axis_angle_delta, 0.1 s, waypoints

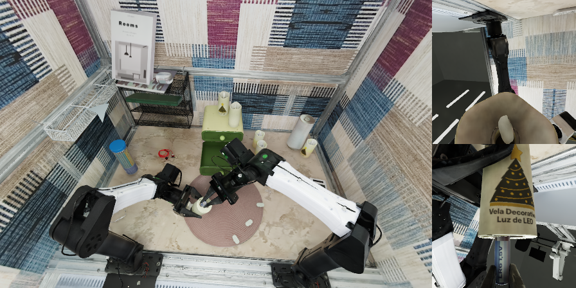R 142 45 264, -36 72 -60, -69 -64 -35, 13. L 162 66 160, -32 -94 -9, 94 -33 12, 52. Camera -99 6 817, 66 3 -75, 7 -100 1

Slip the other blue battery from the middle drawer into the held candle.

right position: 0.5 0.4 -1.3; rotation: 0.57 -0.78 -0.24 0.5; gripper: 3.0
left position: -0.1 -0.1 0.4; rotation: -0.88 -0.24 -0.41 1.0; gripper: 1.1
